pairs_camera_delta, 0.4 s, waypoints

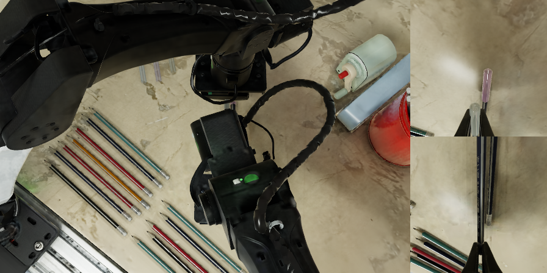R 34 96 707, -3 15 99, 100 2 3, 6. L 36 -68 752, -2 32 95, 100 1 1, 9. Camera 756, 0 -23 -97

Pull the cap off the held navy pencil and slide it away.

R: position x=+3 y=+6 z=-11 rotation rx=+0.7 ry=-0.3 rz=-2.2 grip=-6 | L: position x=-4 y=-49 z=+9 rotation rx=+0.2 ry=+0.0 rz=-0.9 grip=-9
